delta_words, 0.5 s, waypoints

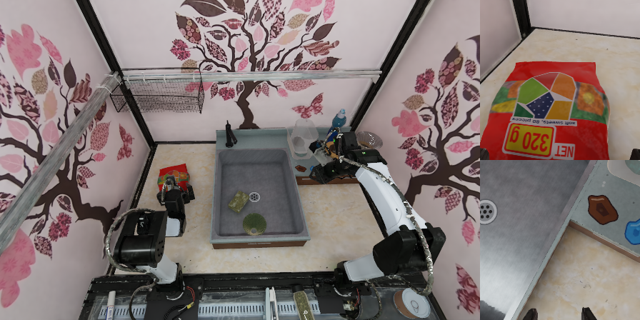R 291 657 473, -29 87 40, 86 6 51, 32. L -301 799 505, -30 32 90, 95 4 31, 95. Camera 885, -1 77 64, 100 1 0

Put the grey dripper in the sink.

R right 181 up 90 away 88 tipaway 12 cw 10 tipright 26 open 1 L right 0
